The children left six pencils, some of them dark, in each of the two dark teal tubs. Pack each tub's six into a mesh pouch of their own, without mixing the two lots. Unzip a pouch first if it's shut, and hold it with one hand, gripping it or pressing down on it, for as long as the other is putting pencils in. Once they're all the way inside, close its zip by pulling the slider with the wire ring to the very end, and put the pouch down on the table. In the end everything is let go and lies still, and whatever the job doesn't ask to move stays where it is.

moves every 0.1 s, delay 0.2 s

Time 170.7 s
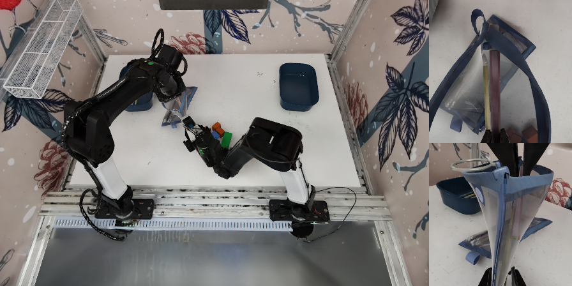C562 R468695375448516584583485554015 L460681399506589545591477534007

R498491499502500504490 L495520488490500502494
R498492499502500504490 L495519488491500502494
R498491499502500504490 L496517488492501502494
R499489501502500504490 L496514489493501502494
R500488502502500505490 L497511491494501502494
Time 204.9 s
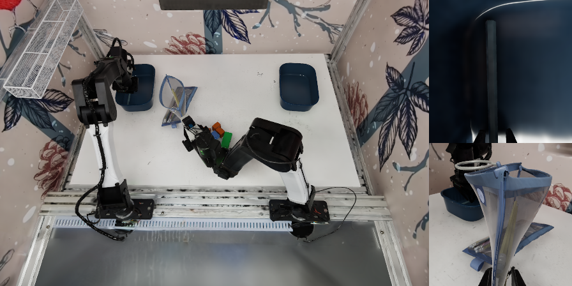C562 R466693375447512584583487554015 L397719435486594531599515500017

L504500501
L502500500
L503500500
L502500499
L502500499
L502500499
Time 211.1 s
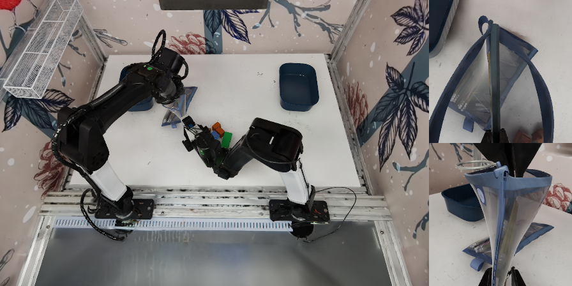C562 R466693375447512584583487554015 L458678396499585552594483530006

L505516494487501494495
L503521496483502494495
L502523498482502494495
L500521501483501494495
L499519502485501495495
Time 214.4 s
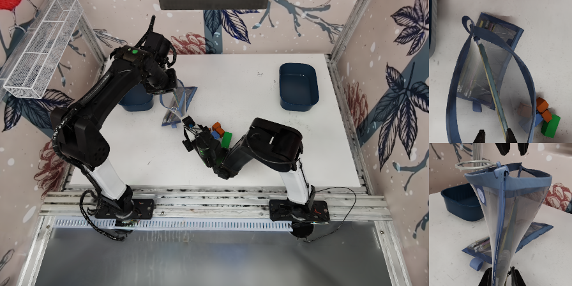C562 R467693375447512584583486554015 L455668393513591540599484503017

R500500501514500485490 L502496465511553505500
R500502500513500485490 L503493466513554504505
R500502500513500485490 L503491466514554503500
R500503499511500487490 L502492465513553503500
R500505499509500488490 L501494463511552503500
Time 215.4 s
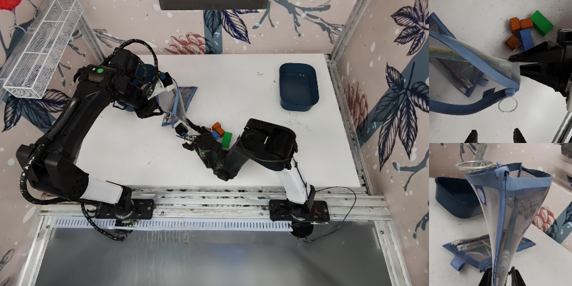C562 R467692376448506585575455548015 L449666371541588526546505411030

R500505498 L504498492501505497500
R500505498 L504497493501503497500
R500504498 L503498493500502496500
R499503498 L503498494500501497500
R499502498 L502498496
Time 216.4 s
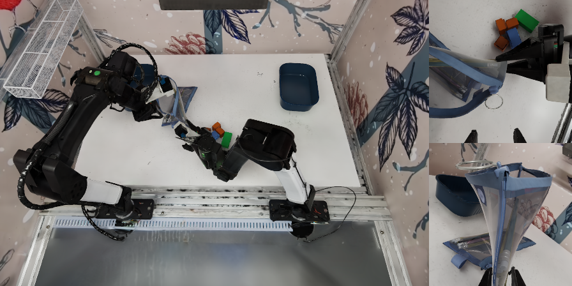C562 R467693375448506585574453548015 L449665368545586523537506407030

hold
L506509508502499500500
L513519515504499499500
L515522517504499499500
L515519518505499499500
L512515516504499500500
L510518513502499501500
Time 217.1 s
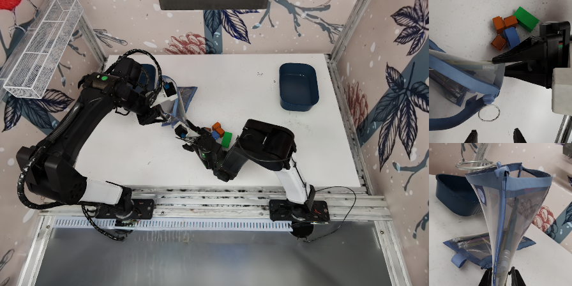C562 R467693375448506585574453548015 L452671368546586522537504407030

L506514511
L503510510
R499497500 L502506509
R498497500 L501506509
R498497500 L501506509
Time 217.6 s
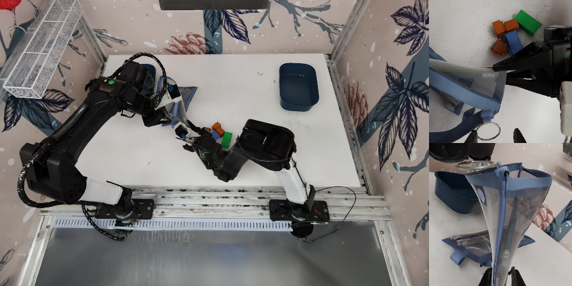C562 R467694375449507586574452548015 L454674369547585523537505407030

R498497500 L501506509
R498497500 L501505508
R497496499 L500504507
R496495498 L500502505
R496494498501498503490 L499501504
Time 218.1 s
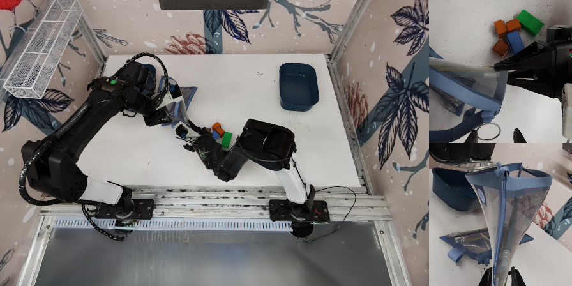C562 R468695376451508587574452547015 L455675370546586523537505407030

R496494498501498503490 L499501503
R496494498501498503490
R496494498501498503490
R496494498501498502490
R496494498501498502490
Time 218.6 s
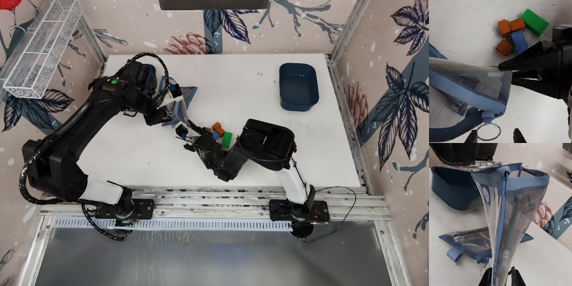C562 R468695376451508587574452547015 L455676371545586525538507408030

R496494498501498502490
R496494498501498502490 L498494497
R496494498 L495488494499502500500
R496494498 L494487499500501500505
R497495498 L493486504501500499505
R499496499 L497493506
L501499505
L504504501
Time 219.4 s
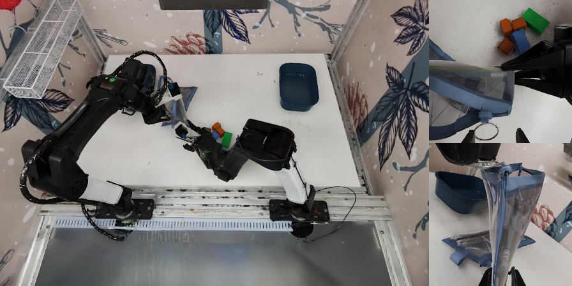C562 R467694375448507585574452548015 L453674372544586525538507408034

L506509500499502499500
L505509499
R499496500 L503506498
R498495499 L503504497
R498494499 L503503496
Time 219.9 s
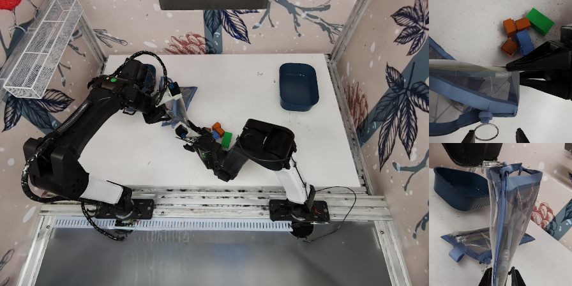C562 R468695376450508586573451548015 L453676373544586526538508408034

R498494499 L503503496
R498494499 L503503496
R498494499 L503503496
R498494499 L503503496
R498495499 L503503496
R498494499 L503503496
R498495499 L503503496
R498495499 L503503496
R498495499 L503503496
R498495499 L499498491497502500500
R498495500 L495493486496502500500
R498495499 L493486488497502500500
R498495500 L492480489498501499500
R500495501 L495481491
R503498502 L497485492
R505501502 L498488492
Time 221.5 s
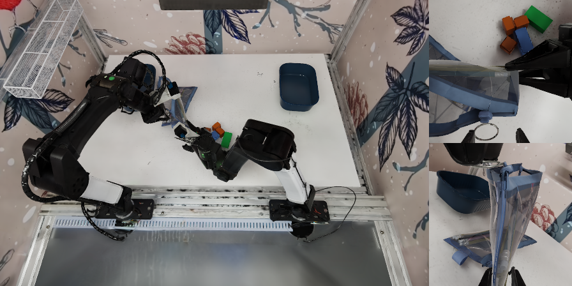C562 R466694375448507585573452548015 L452674372544587525538507408034

R505502502 L499489492
R505502502 L499489493
R505502502 L499489493
R505503502 L499490493
R505505502499503499490 L499493494
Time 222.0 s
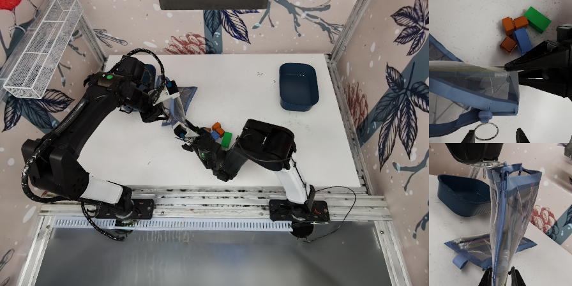C562 R466693375447506585574453549015 L452673372544586524538507408034

R506508503498503497490 L499497495
R507509504498503497490 L500499497
R507510505498504496490
R507509505498504496490
R507509505498503497490
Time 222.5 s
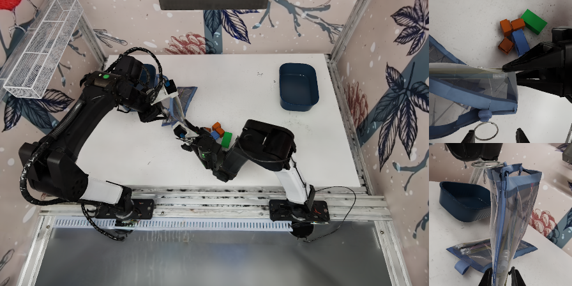C562 R465691374446503584574454549015 L452671371545586524537507407034

R506509504498503497490
R505509503498502497490
R504509503498502497490
R503510502498501497490 L501499502
R502510501498501496490 L501499502
R502510500498500496490 L501498502
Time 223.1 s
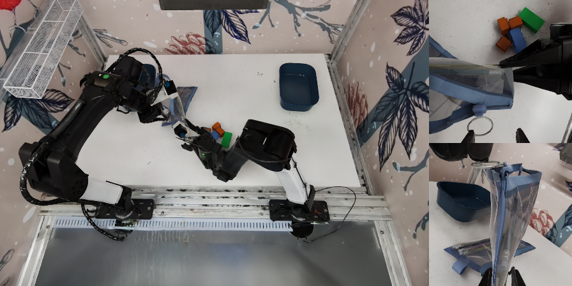C562 R466691375448503585575454548015 L451671370545586523537505407034

R501509500499500496490 L501498502
R501507500 L501498502
R500504500 L501498502
R500503501 L500498502
R500503500 L500498502
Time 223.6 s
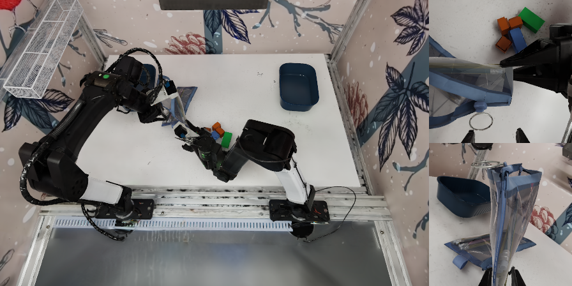C562 R466692375448506585574453548015 L451671370545586523537505407034

R500502500 L500499502
R500502500 L501499502
R499502500 L501499502
hold
hold
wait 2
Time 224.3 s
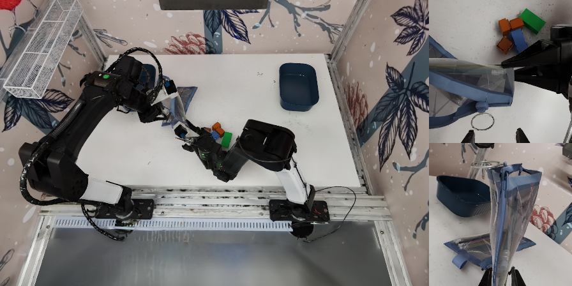C562 R466692375448506585574453548015 L451671371545586524537506407034

hold
hold
L497498507
L493496514501500500500
L495499515
L498507511500500501500
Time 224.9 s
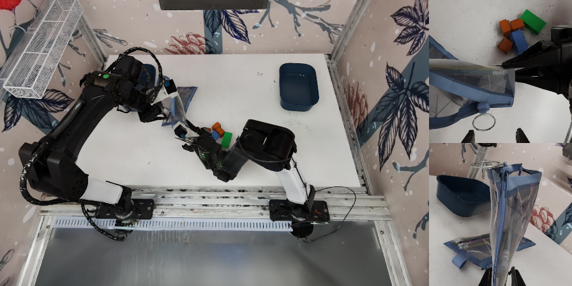C562 R467692375448506585574453548015 L451670372546585525537507408034

L503515505
L506518505
L506525502496501501500
L506530498494501502500
L503526498494500502500
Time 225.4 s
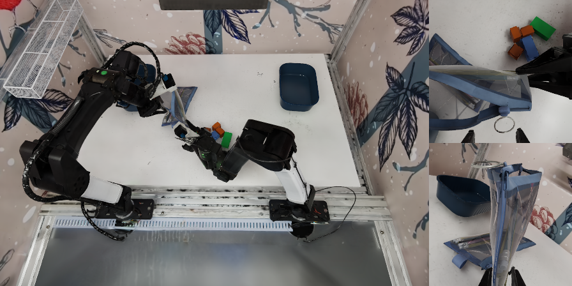C562 R467693375448506585574453548015 L451669376546584529538510408034

L501520498495500502500
L500514499496499502500
L500514499496499502500
L499514498496499502500
L499514498496499502500
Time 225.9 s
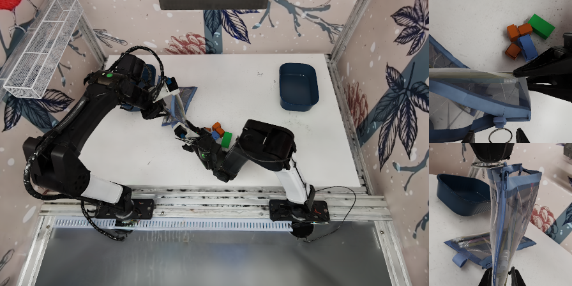C562 R467693375448506585574453548015 L453672375547584527537509407034

L499513498496499502500
L499509499497499502500
L498504500
L498502500
L498501500
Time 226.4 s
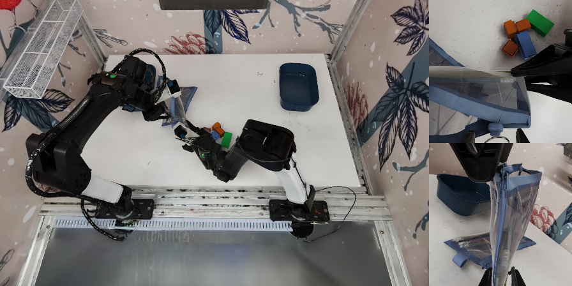C562 R467693375448506585574453548015 L453676375546586524537506407034

hold
hold
hold
hold
hold
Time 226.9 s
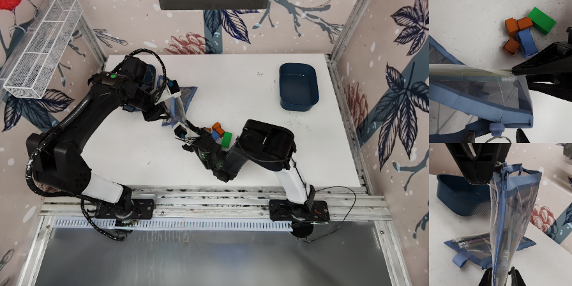C562 R466693375448506585574453548015 L453676375545586524538506408034

L500499500500500500481
L500499500500501500481
L500499500500501500490
L500500500500500500495
L500499500500500500495
hold
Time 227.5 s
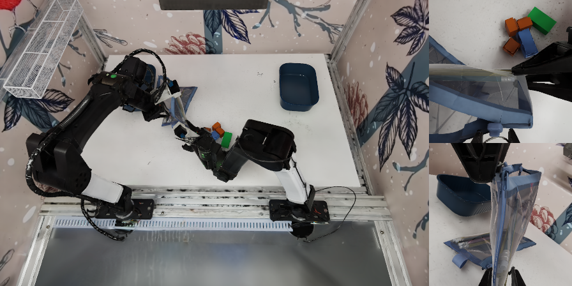C562 R466693375448506585574453548015 L453676375545586524537506408021

L494499513500502500506
L488498526499504500500
L483496540499503500500
R499499498 L479495544
R500498498 L478494542498502500500
R499498498 L478494540
R500498498 L477493543499501500500
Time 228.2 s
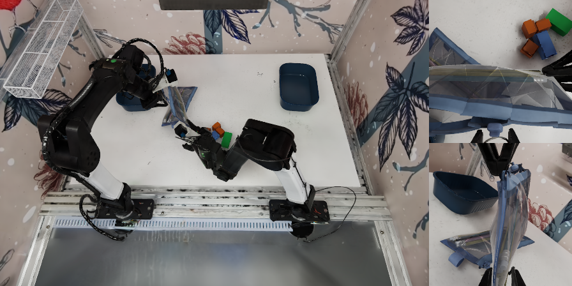C562 R467693376450507586574452547015 L449676388545586522536505407021

R500498498 L478493543500500499500
R500498498 L481493535
R500499498 L485494527
L488494522
L489493521501500499500
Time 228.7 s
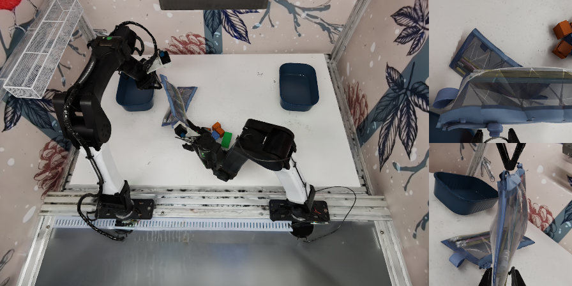C562 R467693376449507586574452547015 L442675407545587522536505407021

L492495514
L495496507
L495497504
L495496504
L495497504
